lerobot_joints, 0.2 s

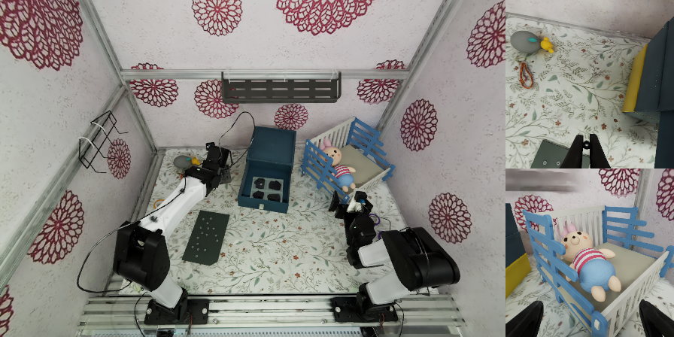R joints 6 90 9 78 15 2, 357 -311 143, 99 -15 -4, -15 -99 -1, 94. L joints -21 93 79 -36 -17 -25, 426 188 198, 68 4 -73, 14 -99 7, 6. Camera -116 62 882, 64 -1 -77, -1 -100 0
{"right_j1.pos": 5.8, "right_j2.pos": 90.2, "right_j3.pos": 9.4, "right_j4.pos": 77.9, "right_j5.pos": 15.1, "right_j6.pos": 2.1, "right_grip.pos": 100, "left_j1.pos": -21.3, "left_j2.pos": 93.3, "left_j3.pos": 78.6, "left_j4.pos": -35.8, "left_j5.pos": -16.6, "left_j6.pos": -25.1, "left_grip.pos": 6}

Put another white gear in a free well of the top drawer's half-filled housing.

{"right_j1.pos": 5.8, "right_j2.pos": 90.2, "right_j3.pos": 9.4, "right_j4.pos": 77.9, "right_j5.pos": 15.1, "right_j6.pos": 2.1, "right_grip.pos": 100, "left_j1.pos": -24.5, "left_j2.pos": 96.7, "left_j3.pos": 94.0, "left_j4.pos": -49.6, "left_j5.pos": -19.5, "left_j6.pos": -29.1, "left_grip.pos": 0}
